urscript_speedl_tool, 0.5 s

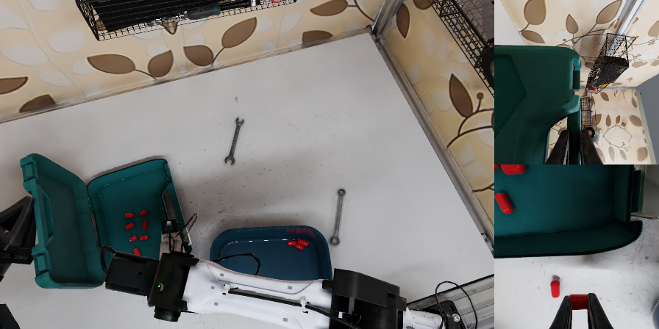R -147 720 27, -19 98 4, 96 18 19, 15. L -373 553 144, 43 -5 90, -6 -100 -2, 14. Camera 768, 0 93 37, 100 0 0

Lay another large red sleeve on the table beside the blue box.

speedl(in_tool([-0.009, 0.022, 0.035, -0.05, -0.02, 0.00]), a=5) # right
rq_move(255) # right
speedl(in_tool([0.000, 0.000, 0.000, 0.00, 0.00, 0.00]), a=5) # left
rq_move(255) # left
